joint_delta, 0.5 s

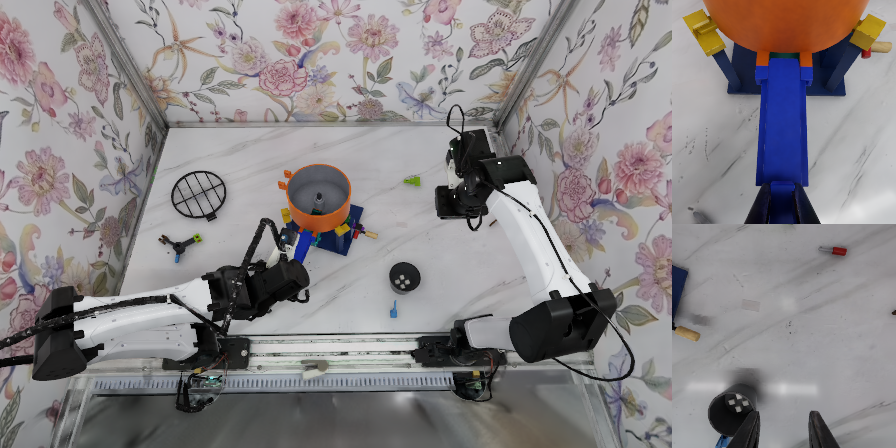R joints 10 76 77 -73 3 9, 272 -262 211, 31 0 -95, 2 -100 0, 31. L joints -71 58 38 -37 -33 -41, 168 102 133, 66 -24 -71, -34 -94 0, 14. Camera -159 4 903, 50 -1 -87, -1 -100 0

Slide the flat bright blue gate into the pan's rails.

R500500500500500500501 L536522512533521541497
